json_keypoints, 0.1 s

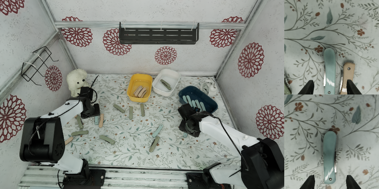R 246 -242 57, 29 -17 -94, -47 -88 2, 46. L 337 327 60, 34 9 -94, 27 -96 1, 46. Camera -102 6 792, 63 3 -77, 3 -100 -1
{"right": {"points": [211.5, -221.5, 169.6, 261.8, -212.8, 56.2, 230.9, -271.1, 57.2]}, "left": {"points": [295.9, 317.0, 172.7, 345.6, 295.8, 60.6, 328.1, 359.1, 60.1]}}

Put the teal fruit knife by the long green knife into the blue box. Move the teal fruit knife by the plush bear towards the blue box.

{"right": {"points": [211.2, -220.9, 168.8, 261.3, -211.7, 55.2, 230.5, -269.9, 56.0]}, "left": {"points": [294.9, 317.0, 167.4, 342.3, 296.5, 54.1, 324.6, 360.1, 54.4]}}
